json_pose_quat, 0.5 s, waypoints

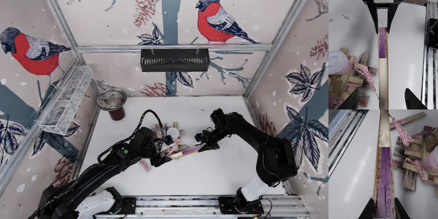R 243 -120 136, -22 65 -72, 95 32 -1, 31. L 193 49 190, 22 -73 -64, -96 -29 1, 66. Camera -116 55 895, 63 1 -77, 0 -100 -1
{"right": {"position": [0.243, -0.120, 0.136], "rotation": [0.303, -0.544, -0.752, -0.215], "gripper": 0.031}, "left": {"position": [0.193, 0.049, 0.190], "rotation": [0.254, 0.730, -0.537, 0.337], "gripper": 0.066}}

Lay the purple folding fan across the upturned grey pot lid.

{"right": {"position": [0.247, -0.120, 0.133], "rotation": [0.292, -0.549, -0.755, -0.208], "gripper": 0.024}, "left": {"position": [0.193, 0.048, 0.191], "rotation": [0.255, 0.730, -0.538, 0.336], "gripper": 0.067}}
